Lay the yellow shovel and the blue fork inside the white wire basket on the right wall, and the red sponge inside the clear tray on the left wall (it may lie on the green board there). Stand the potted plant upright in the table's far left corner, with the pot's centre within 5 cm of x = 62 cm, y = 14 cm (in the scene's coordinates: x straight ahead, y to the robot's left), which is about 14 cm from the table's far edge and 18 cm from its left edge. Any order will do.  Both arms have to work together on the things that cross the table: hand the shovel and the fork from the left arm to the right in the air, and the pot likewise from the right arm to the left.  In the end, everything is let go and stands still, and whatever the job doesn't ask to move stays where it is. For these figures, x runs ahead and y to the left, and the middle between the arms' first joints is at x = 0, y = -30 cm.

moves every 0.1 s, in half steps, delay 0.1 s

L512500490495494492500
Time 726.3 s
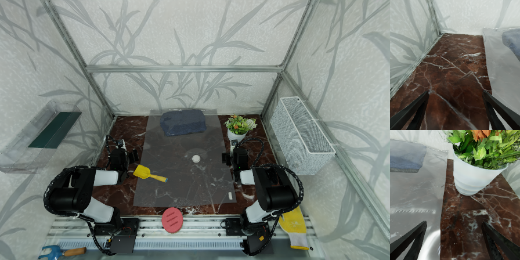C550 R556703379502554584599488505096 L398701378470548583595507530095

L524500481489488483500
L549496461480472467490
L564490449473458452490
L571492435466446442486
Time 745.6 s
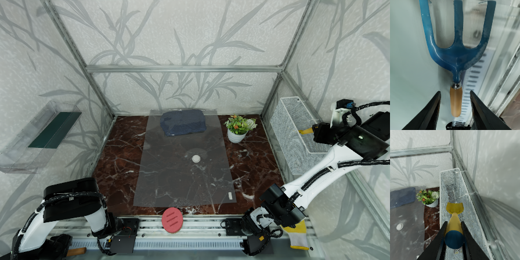C550 R616615350511558581599504484024 L364713258494600495485504599052

R510578502459506506490 L500526500505500493500
R508562496470504506490 L501518503502500494500
R505548498478504502490 L503514503502500494500
R504536500484502503490 L503510503
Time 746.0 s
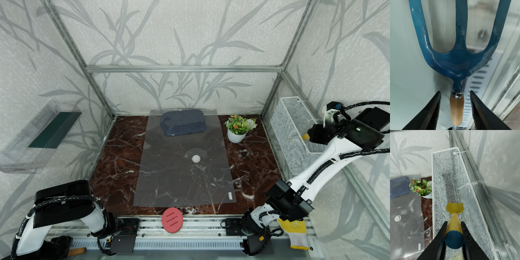C550 R617623351510571570598503482024 L363716258496600497486503599052

R504530501488500504490 L505508504502500494500
R502524501490500505490 L505508504502500494500
R501524503492500505490 L505506504502502494500
R501520503492500504490 L505506504
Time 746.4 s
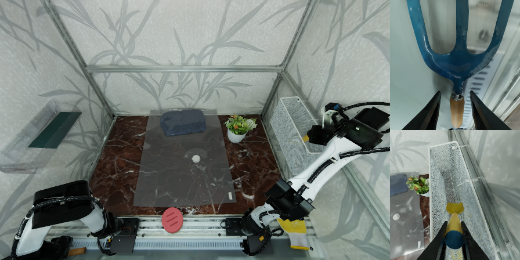C550 R618625351511573567598503482024 L363717258496600497486503599052

R501518503494500504490 L503502503
R501518503494500504490
R501514503
R499510502
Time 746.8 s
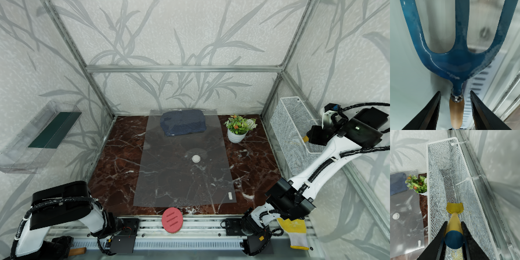C550 R618626351510575566598503481024 L363718258497600497486502599052

R497506501
hold
hold
hold
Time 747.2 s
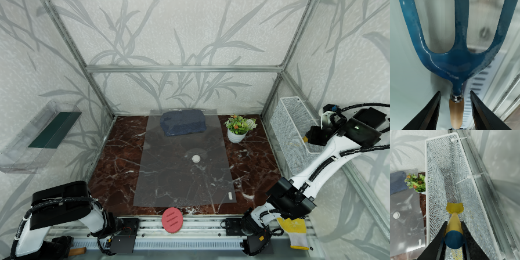C550 R618628351509576565598504482024 L363718258497600497486502599052

hold
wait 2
R500498500501500498514 L498500499500500500460
R500498500501500498513 L498500499500500500460
R500496500501500498512 L499498497500498500467
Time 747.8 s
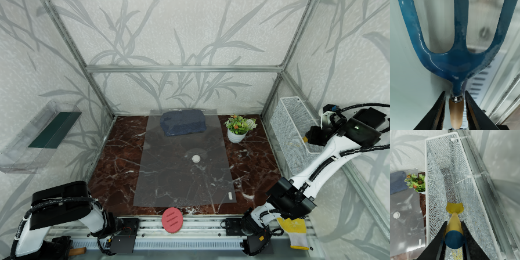C550 R618628351509576565598504482030 L363718258497600498486502599029

R501496498 L499498497500498500477
R501496498 L499498497500500500477
R501496498 L498498499500500500477
R500486496505500498500 L503484499
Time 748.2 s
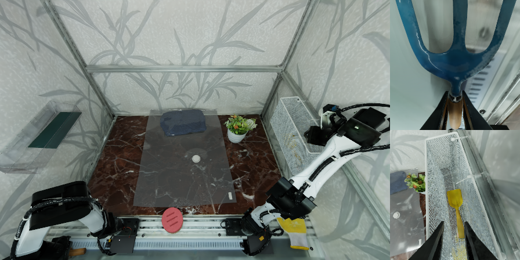C550 R618628352509576565598504482036 L363718258497600498486502599024

R496476492508500496500 L504470500
R489450485517500496500 L515436506
R477428481526498495500 L524404511
R435414480535496492500 L516400549497510503490
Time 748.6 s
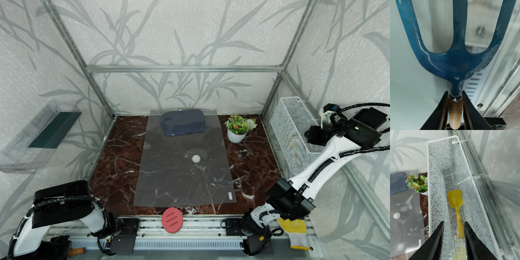C550 R617626351510574567598503482036 L364713259498600498486502599024

R389414484540492491500 L509414589497520501490
R346442502541484494500 L509448640500530496490
R327468523539478498500 L510468660499530497490
R339498553535470498500 L525474661497526503490
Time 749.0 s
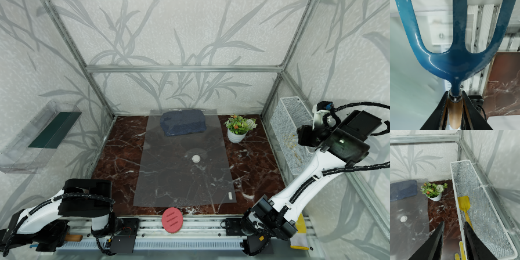C550 R593615347507558581600499491036 L364700278496600496509504600024

R365512575530470494500 L538474655497522507490
R386524598527466485500 L564474642498518512490
R396530613527462478500 L584474630500516513490
R392532605529458474507 L605472608505516515490
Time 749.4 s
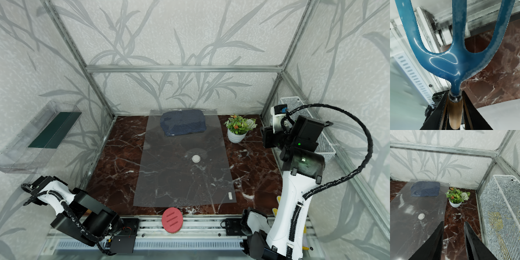C550 R567620356488550586598495517036 L372698303492600497534505594024

R380528592534456472507 L620472590509514516490
R363526568536454473506 L626464573514512509490
R353520550540454474500 L627458565515508501490
R349520527540454479500 L612440578514498486490
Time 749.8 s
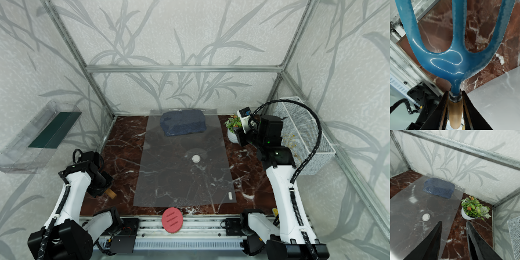C550 R539633367464545581585481549044 L398693322489599505559502581024

R348520511541456481500 L599426595511494472490
R350524489542458486505 L598420609508492460490
R352526474543458488505 L607422613504500455490
R359526455541460492505 L623424606504506450490
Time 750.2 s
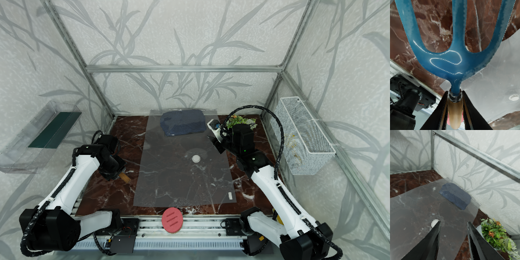C550 R511643362443538572564466569049 L414682340504599509559490580024

R366520441542462496500 L632424603501510447490
R399506451536472501500 L640430593497512445490
R429496467529482502500 L646434589493512444490
R468482494522496504500 L655440577489514443490
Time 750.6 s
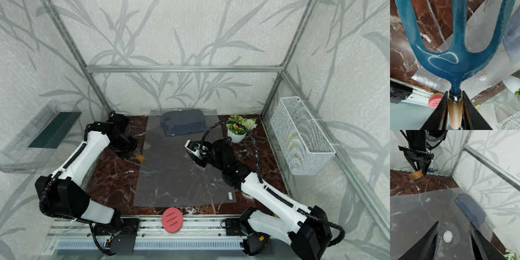C550 R491649350428531562546455577051 L434671359528595509561475575024

R489482511516502504500 L659442570486516441490
R497490514509504504500 L663446555485516443490
R500496513506504502500 L664448542484516445490
R502502511 L652452510490508453490
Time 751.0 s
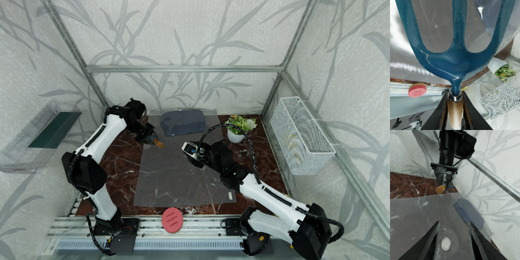C550 R490647350427526563546451574051 L456665370549587501561465571024

R502504511 L638452490496500460490
R501504509 L602458478500494470490
R500502506 L573462487505492476490
R500498504 L538464495504492482490
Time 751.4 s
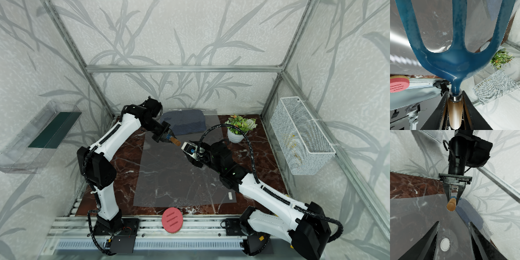C550 R490647351427526564547451573051 L477663369561579495558459571024

L516462504507492486490
L506464502507496488490
L503466497508498490490
L502468494508500490490
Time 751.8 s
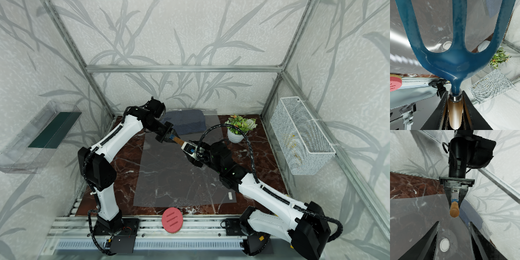C550 R490647351427525564547450573051 L480662369563577497554458573024

L502468494508500490490
L501472496505500491490
L503484499505500493490
hold
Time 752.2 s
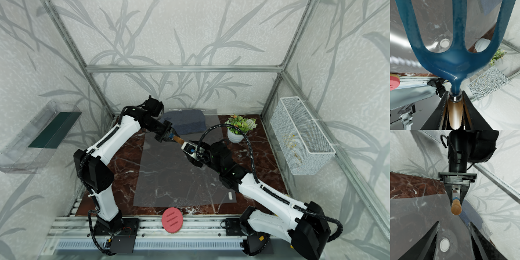C550 R490647351427525564547450573051 L480657368567575500552453571024

L499504502
L499502502
hold
hold
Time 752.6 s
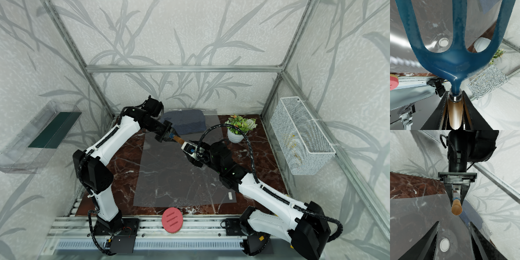C550 R490647351428525564547450573051 L480658368567574500552453571024

R497496503
R492494505
R481490516
R471482526
R466480534
R465482536507500505500
